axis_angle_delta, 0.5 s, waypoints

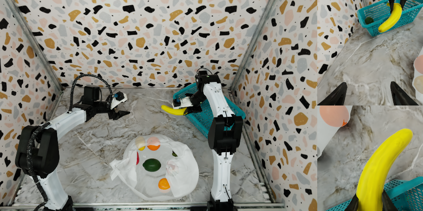R 451 -204 143, 5 45 -89, 96 24 18, 29. L 456 91 173, 39 -80 -45, -92 -32 -23, 67. Camera -121 -55 888, 63 -2 -77, -1 -100 1

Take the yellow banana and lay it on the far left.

right position: -2.9 8.4 2.4; rotation: -0.21 -0.35 0.91 15.9; gripper: 1.6
left position: -4.2 -5.9 -0.4; rotation: -0.28 -0.45 -0.85 25.9; gripper: 6.4
